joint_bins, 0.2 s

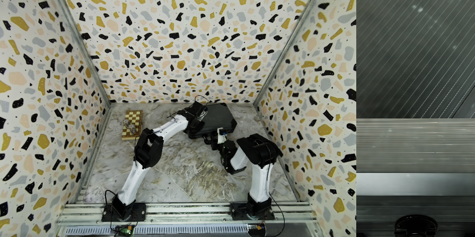R joints 19 118 26 79 7 2, 414 -190 62, 96 19 -22, 19 -98 -1, 47. L joints -40 134 118 -40 0 -1, 455 -76 119, 44 -37 -82, -64 -77 0, 0. Camera -136 69 877, 65 -2 -76, -1 -100 2

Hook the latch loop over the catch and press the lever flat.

129 129 128 129 130 129 120 128 129 121 135 128 128 0
